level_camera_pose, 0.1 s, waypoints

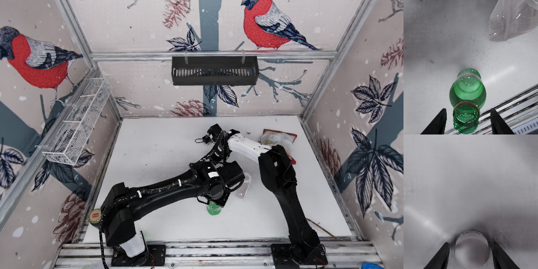R 69 871 559, -18 97 19, 76 1 65, 53. L 51 730 304, 12 97 23, 87 1 -50, 53. Camera 888, 0 77 64, 100 0 0
R517718390482597519576501565053 L513682326512597523587501450053

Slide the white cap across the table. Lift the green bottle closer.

R518718389484597519577500564042 L513682326512597523587501451041
